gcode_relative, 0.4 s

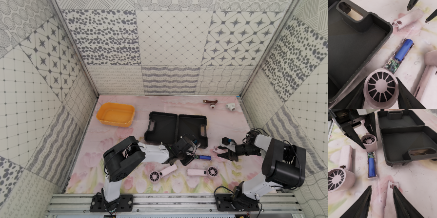R 243 -271 62, 20 74 -64, 96 -26 0, 43. L 237 -94 36, 32 -55 -77, -86 -51 0, 58. Camera -120 62 886, 64 -1 -77, -1 -100 1

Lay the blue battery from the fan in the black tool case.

T1 G91 G1 X-6.8 Y44.7 Z0.3 A0.0 B0.0 C7.3 S43.9
T2 G91 G1 X-1.7 Y1.0 Z-1.0 A-0.2 B0.2 C0.0 S40.2
